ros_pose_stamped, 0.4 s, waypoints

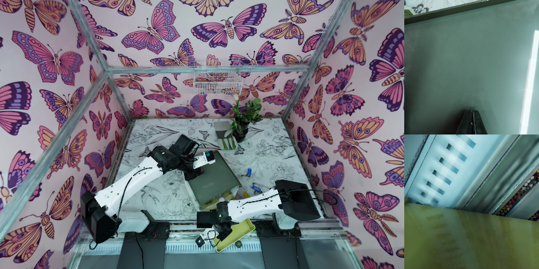R -5 -19 23, -4 5 -100, 81 59 0, 24. L 193 50 223, 13 -57 -81, -98 -22 0, 0. Camera -153 47 902, 64 0 -77, -1 -100 -1
right_pose: {position: {x: -0.0049, y: -0.0192, z: 0.0235}, orientation: {x: -0.454, y: -0.891, z: -0.011, w: 0.028}}
right_gripper: {position: 0.0238}
left_pose: {position: {x: 0.1928, y: 0.0498, z: 0.2226}, orientation: {x: 0.742, y: -0.596, z: 0.241, w: 0.192}}
left_gripper: {position: 0.0000}

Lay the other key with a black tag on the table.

right_pose: {position: {x: -0.0049, y: -0.0204, z: 0.0345}, orientation: {x: -0.454, y: -0.891, z: -0.003, w: 0.023}}
right_gripper: {position: 0.0199}
left_pose: {position: {x: 0.1937, y: 0.0505, z: 0.2187}, orientation: {x: 0.743, y: -0.598, z: 0.234, w: 0.189}}
